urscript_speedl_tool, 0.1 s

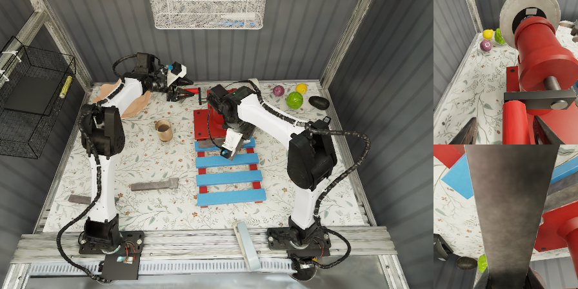R 92 714 517, 27 91 33, -84 6 53, 24. L -107 680 701, 94 32 14, 10 15 -98, 54. Camera 863, -1 84 54, 100 1 0

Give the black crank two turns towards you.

speedl(in_tool([0.062, 0.018, 0.009, 0.15, 0.19, 0.63]), a=5) # right
rq_move(255) # right
speedl(in_tool([0.004, -0.001, -0.046, 0.01, -0.03, -0.03]), a=5) # left
rq_move(113) # left
